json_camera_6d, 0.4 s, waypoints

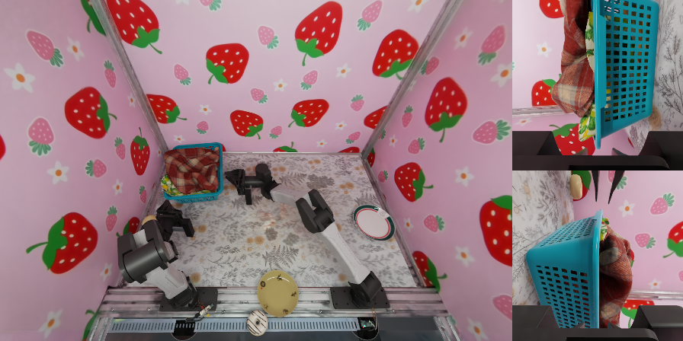R -138 22 1005, -100 2 6, -6 -64 -76, 29. L -384 147 897, 7 -65 75, 1 75 66, 30. Camera 890, 0 -64 -77
{"right": {"position": [-0.138, 0.022, 1.005], "rotation": [-0.023, 0.765, -0.644, -0.056, -0.644, -0.763], "gripper": 0.029}, "left": {"position": [-0.384, 0.147, 0.897], "rotation": [0.997, 0.043, -0.061, 0.007, 0.754, 0.656], "gripper": 0.030}}

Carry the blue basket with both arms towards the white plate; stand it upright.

{"right": {"position": [-0.144, 0.020, 1.006], "rotation": [-0.033, 0.753, -0.657, -0.046, -0.658, -0.752], "gripper": 0.029}, "left": {"position": [-0.385, 0.138, 0.901], "rotation": [0.998, 0.041, -0.050, 0.002, 0.748, 0.663], "gripper": 0.030}}
